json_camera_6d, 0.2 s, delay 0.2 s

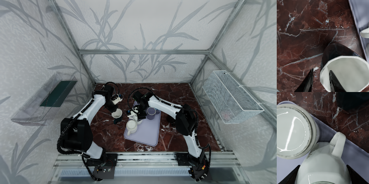R -9 198 764, -33 69 65, -35 -72 60, 74. L -200 143 760, 7 52 85, 77 52 -38, 28. Camera 799, 0 -64 -77
{"right": {"position": [-0.009, 0.198, 0.764], "rotation": [-0.879, 0.029, -0.475, -0.346, -0.723, 0.598], "gripper": 0.074}, "left": {"position": [-0.200, 0.143, 0.760], "rotation": [0.635, -0.683, 0.361, 0.769, 0.515, -0.378], "gripper": 0.028}}

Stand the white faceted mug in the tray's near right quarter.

{"right": {"position": [-0.008, 0.178, 0.738], "rotation": [-0.883, 0.028, -0.468, -0.341, -0.723, 0.601], "gripper": 0.033}, "left": {"position": [-0.190, 0.132, 0.726], "rotation": [0.607, -0.707, 0.363, 0.782, 0.451, -0.431], "gripper": 0.036}}
